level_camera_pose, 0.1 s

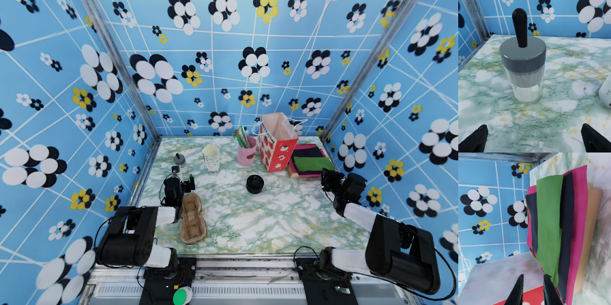R 468 671 428, 4 36 93, -2 93 -36, 20. L -248 719 426, -12 40 91, 99 2 12, 93. Camera 797, 0 77 64, 100 0 0
R617668357504536593498593464020 L438680357488540591599502512093

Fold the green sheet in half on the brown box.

done
